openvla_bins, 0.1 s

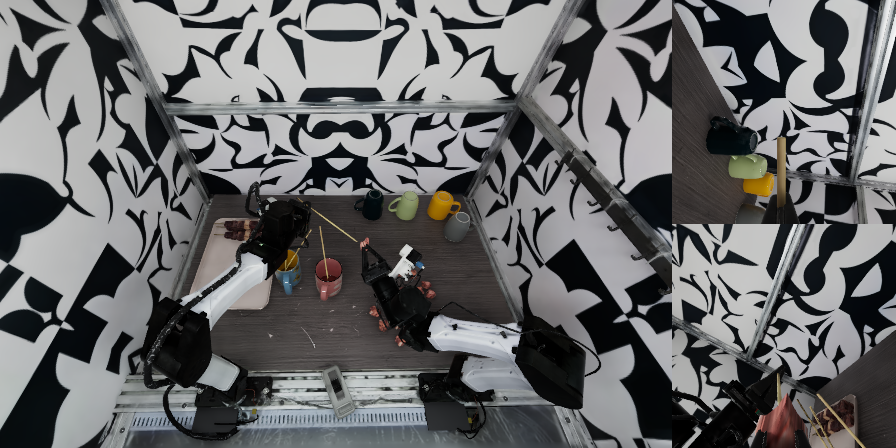R 81 67 745, -37 -83 43, 36 30 88, 16. L -85 -57 847, 31 -56 77, 19 -76 -62, 3. Camera 909, 1 -62 -78

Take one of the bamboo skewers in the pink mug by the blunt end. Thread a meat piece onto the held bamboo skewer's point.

128 128 128 128 128 128 36 128 128 128 128 128 128 0
